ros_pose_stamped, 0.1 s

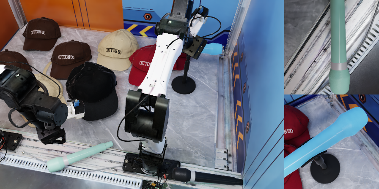R 323 -383 318, 68 -31 -66, -48 -87 -8, 68. L -25 -11 183, 18 -16 -97, -81 -58 -6, 58. Camera -423 -351 881, 65 12 -75, 19 -98 0
right_pose: {position: {x: 0.3227, y: -0.3826, z: 0.3175}, orientation: {x: 0.879, y: -0.245, z: 0.404, w: 0.066}}
right_gripper: {position: 0.0675}
left_pose: {position: {x: -0.0255, y: -0.0114, z: 0.1831}, orientation: {x: 0.882, y: -0.456, z: 0.119, w: 0.027}}
left_gripper: {position: 0.0584}

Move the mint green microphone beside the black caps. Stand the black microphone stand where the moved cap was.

right_pose: {position: {x: 0.3362, y: -0.3829, z: 0.3099}, orientation: {x: 0.853, y: -0.318, z: 0.406, w: 0.077}}
right_gripper: {position: 0.0683}
left_pose: {position: {x: -0.0314, y: -0.0113, z: 0.1584}, orientation: {x: 0.886, y: -0.441, z: 0.129, w: 0.059}}
left_gripper: {position: 0.0596}
